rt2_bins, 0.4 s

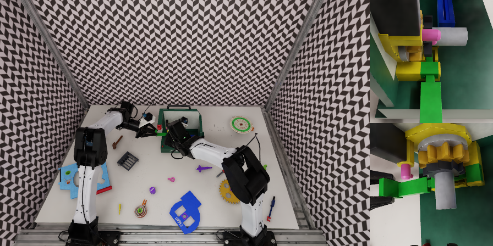R 416 16 112, 63 37 -69, -6 -86 -51, 20. L 486 106 74, 0 -87 -50, -100 0 1, 22. Camera -109 -52 870, 64 0 -77, 0 -100 0

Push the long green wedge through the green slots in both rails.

0 128 128 128 128 128 128 200 130 131 126 130 128 131 201
